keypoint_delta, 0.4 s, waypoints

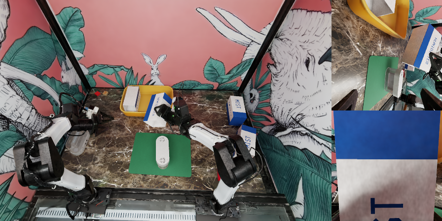R -28 697 517, -63 44 64, 58 82 0, 79. L -307 715 454, 78 51 37, 50 -86 11, 94. Camera 878, 0 80 60, 100 0 0

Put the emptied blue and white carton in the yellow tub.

R511514500504421495428443497 L560514495480392520560432540
